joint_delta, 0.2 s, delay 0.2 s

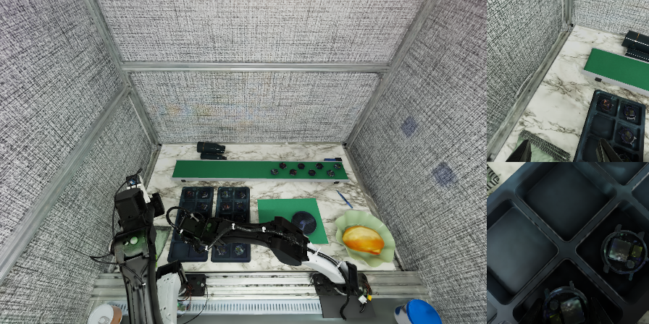R joints 75 144 121 -40 15 27, 191 255 22, 37 36 -86, 70 -71 0, 36. L joints 20 37 51 -47 -2 -1, 220 393 267, 78 32 -54, 38 -93 0, 52. Camera -131 69 885, 64 -1 -77, -1 -100 1

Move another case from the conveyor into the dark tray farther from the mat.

R500500498500500500491 L500500500500500500501
